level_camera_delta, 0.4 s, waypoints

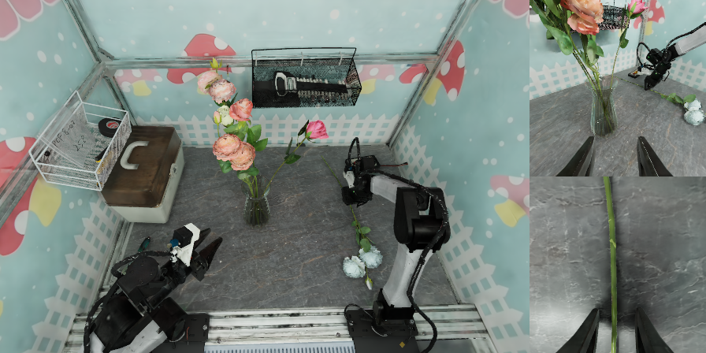R 344 875 572, -5 94 35, 99 -1 16, 33. L -128 614 282, 61 12 78, 79 -1 -62, 35. Camera 889, 1 79 62, 100 -1 0

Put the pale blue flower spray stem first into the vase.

R498509496499500501499 L500500500500500500501
